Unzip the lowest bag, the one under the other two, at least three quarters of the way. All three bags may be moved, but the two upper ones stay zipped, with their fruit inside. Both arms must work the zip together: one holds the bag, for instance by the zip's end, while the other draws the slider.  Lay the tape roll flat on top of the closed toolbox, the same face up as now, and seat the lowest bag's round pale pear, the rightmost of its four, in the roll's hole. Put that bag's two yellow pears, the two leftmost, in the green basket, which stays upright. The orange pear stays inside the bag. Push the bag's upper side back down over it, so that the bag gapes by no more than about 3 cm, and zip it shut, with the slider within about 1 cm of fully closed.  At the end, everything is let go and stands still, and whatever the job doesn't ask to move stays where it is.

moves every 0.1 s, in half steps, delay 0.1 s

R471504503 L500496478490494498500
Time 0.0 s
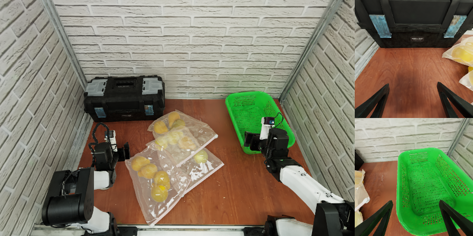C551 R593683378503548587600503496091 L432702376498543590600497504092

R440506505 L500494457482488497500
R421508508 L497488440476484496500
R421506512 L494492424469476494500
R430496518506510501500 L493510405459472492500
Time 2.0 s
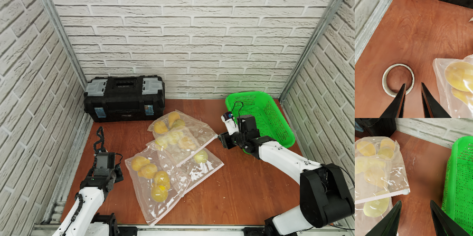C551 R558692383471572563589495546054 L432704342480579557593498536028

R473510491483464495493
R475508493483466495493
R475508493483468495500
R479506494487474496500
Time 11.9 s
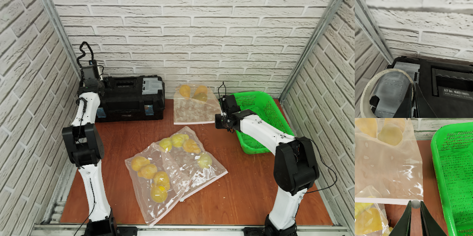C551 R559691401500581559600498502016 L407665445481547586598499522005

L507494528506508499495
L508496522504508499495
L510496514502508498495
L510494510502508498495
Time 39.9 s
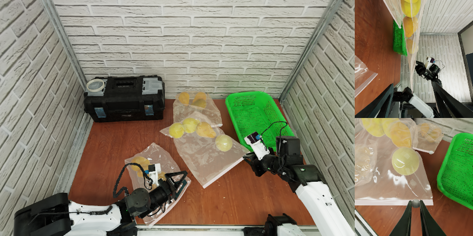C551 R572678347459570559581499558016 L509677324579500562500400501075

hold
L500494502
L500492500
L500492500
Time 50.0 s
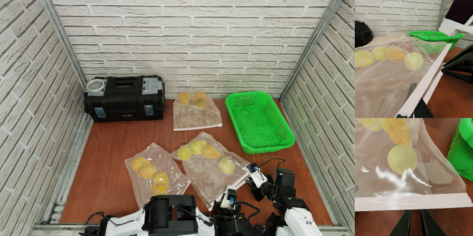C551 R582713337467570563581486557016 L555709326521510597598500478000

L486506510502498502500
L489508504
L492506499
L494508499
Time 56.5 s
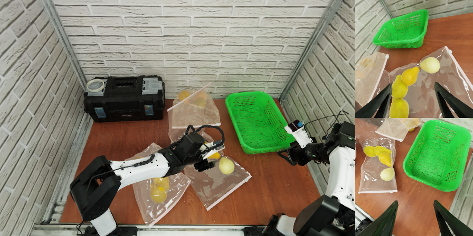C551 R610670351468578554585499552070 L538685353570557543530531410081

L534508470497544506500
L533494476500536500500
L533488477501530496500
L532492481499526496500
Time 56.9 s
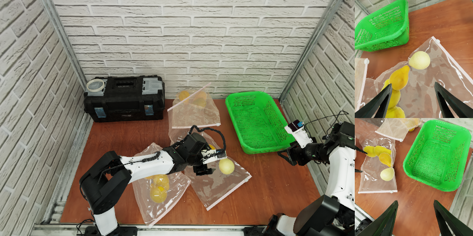C551 R610670351468578554585499552070 L540692350572564527509530405081

L527494485498522498500
L525488486499520496500
L525484488499518496500
L525482488499516494500
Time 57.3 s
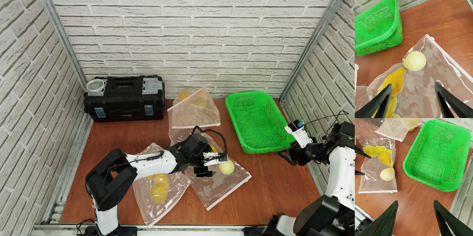C551 R610670351468578554585499552070 L542696348572566521500529404081

L524484490499516496500
L522484490499514494500
L520478491499512494500
L518474491497510491500
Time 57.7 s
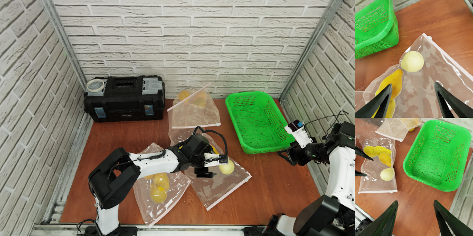C551 R610670351468578554585499552070 L543698348572568517496529404081

L518472493497508491500
L517472495497506491500
L517472495499506492500
L517472497499506492500
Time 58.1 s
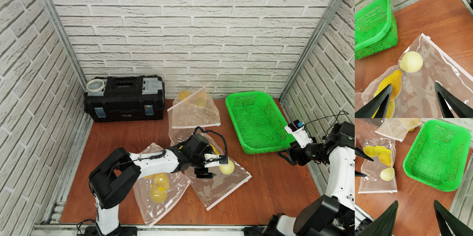C551 R610670351468578554585499552070 L543698347572567516494529404081

L515474497499504494500
L509482496
L503492494
L501498496
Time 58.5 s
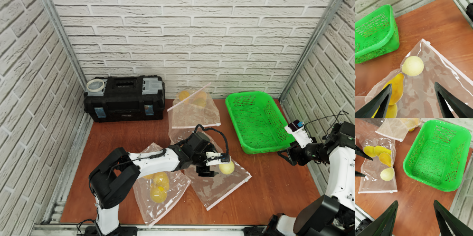C551 R610670351468578554585499552070 L545695347574565515493529405081

hold
hold
hold
L500496500
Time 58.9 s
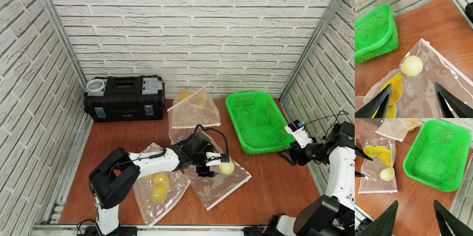C551 R610670351468578554585499552070 L545695347574566514493528404081

L500496500
L500496502
L500496502
L500496502
L500496502
L506502501497484493500
L514508503494470491500
L517514505490456486500
L517520505490450486500
L514524511489444484500
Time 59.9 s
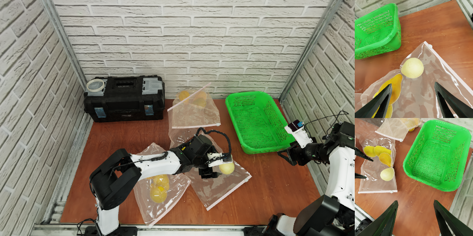C551 R610670351468578554585499552070 L547696346575563520505525403081

L513526517489440484500
L513532519489438484500
L511540518488438486500
L507544520488438488500
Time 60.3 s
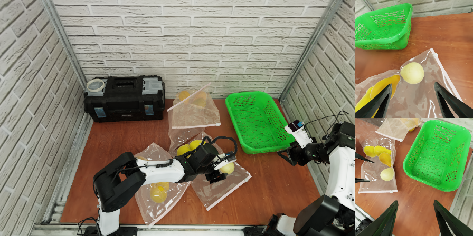C551 R610670351468578554585499552070 L552696345573559535530519406081

L505542519488438488500
L504538521488436486500
L508530522491436484500
L514520525491436482500
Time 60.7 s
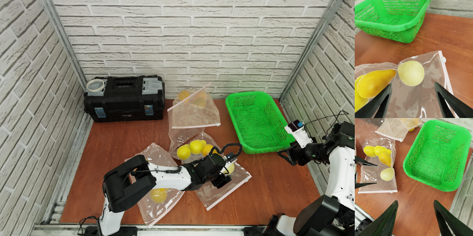C551 R610670351468578554585499552070 L554703345564560548553511416081

L516518525493436480500
L509524528493440484500
L503536527492446488500
L496548532494460497500
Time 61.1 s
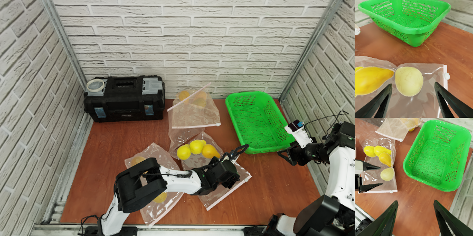C551 R610670351468578554585499552070 L559703347556556561574500432081

L496552536498472502500
L499556538501482504500
L503556539501488506500
L500542535503490505500
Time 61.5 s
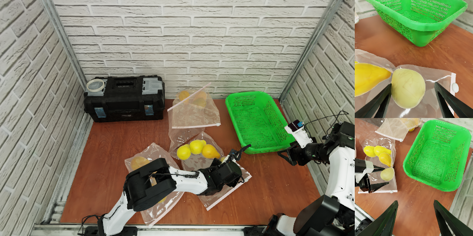C551 R610670351468578554585499552070 L562708350551557565580497440081

L495528528504492503500
L491520517504494503467
L494516511504494503467
L494516511504494503483
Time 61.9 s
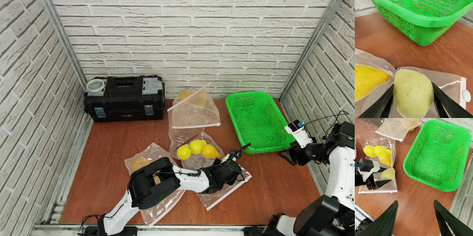C551 R610670351468578554585499552070 L562711352549557566581497441063

L494516511504494503489
L494516511504494503489
L492512509502496502489
L493510505
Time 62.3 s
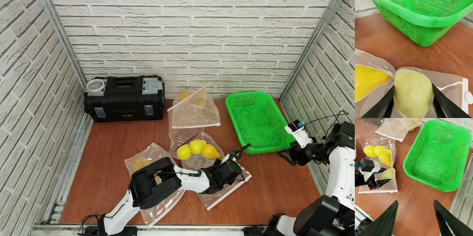C551 R610670351468578554585499552070 L562712353549556567582498442060

L491510503
L490478498
L489446496
L485416491
L484386487
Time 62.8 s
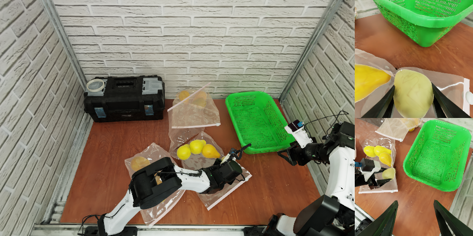C551 R610670351468578554585499552070 L562711353547557567582499443060

L488358486
L496342487503500492490
L498376487503500492490
L494420487
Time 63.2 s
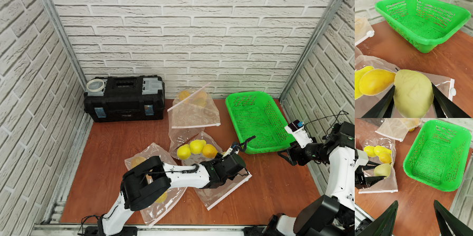C551 R610670351468578554585499552070 L561697353546557568583500444060

L490458486
L492472486
L496466487
L498464489
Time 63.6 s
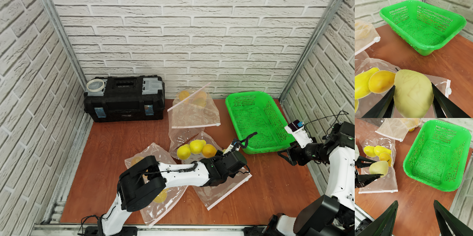C551 R610670351468578554585499552070 L560694353545558568583501444059

L500462490501502494490
L503464492501502492490
L503478494
L503494496
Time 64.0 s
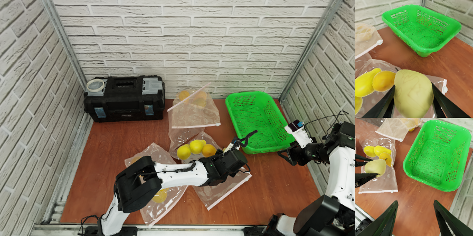C551 R610670351468578554585499552070 L560689352546557568583500444059

L502506498
L502508498
L502508498
L502508498
L502508498
L502508498
L502508498
L502508498
L500508498
L472496497500496502490
L444484494502492500490
L420468492502488500490
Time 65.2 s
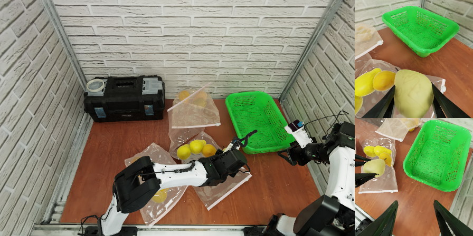C551 R610670351468578554585499552070 L558690351546557568583500444059

L433450498505488497490
L434436504507486493490
L422444504509484497490
L404458501506482501490
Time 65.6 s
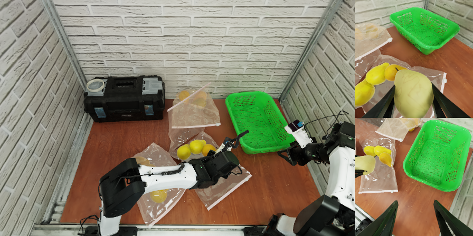C551 R610670351468578554585499552070 L550684349545556569584498446059

L420466506506484503490
L417464509506482501490
L411464508506482503490
L398466504505480505490
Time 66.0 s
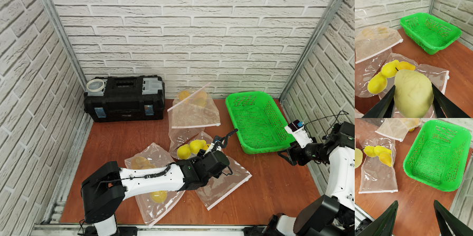C551 R610670351468578554585499552070 L539679347543555572587498450059

L416468505505482505490
L416466505506482503490
L410470504503482505490
L394472501503480507490
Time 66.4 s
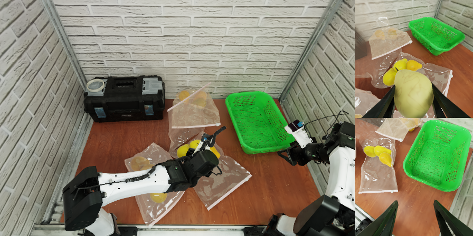C551 R610670351468578554585499552070 L529673346539553575589497455059

L412474502503482507490
L412474502505484507490
L408478502503484509490
L394478501503482509490
